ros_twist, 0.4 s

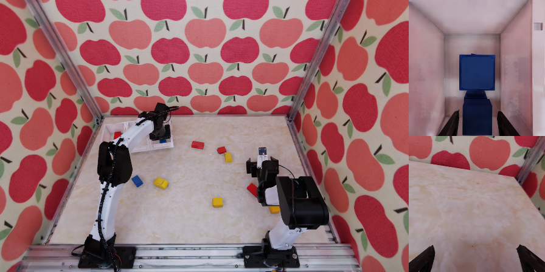R 387 -326 71, 93 -12 -36, -6 -98 18, 94. L 543 162 61, 40 6 -91, 15 -99 0, 46. Camera -132 -66 873, 64 1 -77, 0 -100 -1

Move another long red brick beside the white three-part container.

right_twist: {linear: {x: -0.035, y: 0.009, z: 0.017}, angular: {x: -0.04, y: 0.18, z: 0.18}}
right_gripper: {position: 0.058}
left_twist: {linear: {x: -0.019, y: -0.003, z: 0.041}, angular: {x: 0.00, y: 0.00, z: 0.00}}
left_gripper: {position: 0.047}
